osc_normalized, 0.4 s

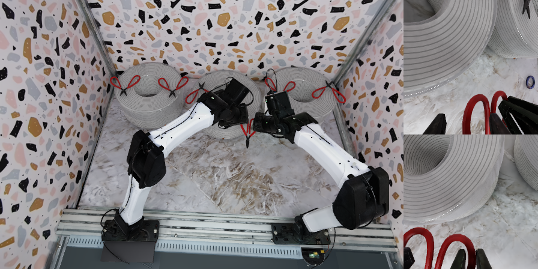R 367 -162 187, 57 19 -80, 0 -97 -24, 9. L 376 -89 203, 40 -45 -80, -8 -88 46, 42. Camera -147 48 931, 52 1 -85, 2 -100 0

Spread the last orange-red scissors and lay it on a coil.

[0.000, 0.000, 0.000, 0.000, 0.000, 0.000, 1.00, 0.006, -0.002, 0.004, -0.005, -0.003, 0.009, 0.19]
